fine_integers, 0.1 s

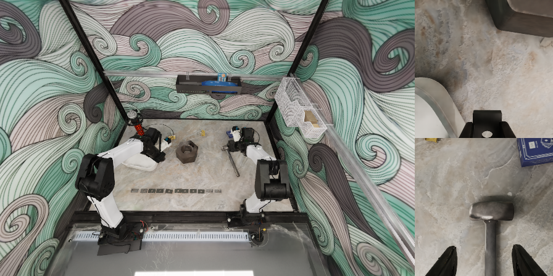R 400 -303 122, 65 20 -73, 16 -98 -13, 45. L 363 134 84, 19 -21 -96, -69 -72 2, 22. Camera -146 -61 882, 62 -10 -77, -12 -99 3
39995,-30253,12174,-27669,-1538,-10542,4473,36342,13439,8393,27805,-11120,3842,2223

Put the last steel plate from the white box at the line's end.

39998,-30232,12202,-27674,-1528,-10519,4498,34281,9425,10294,26767,-12389,4825,1142
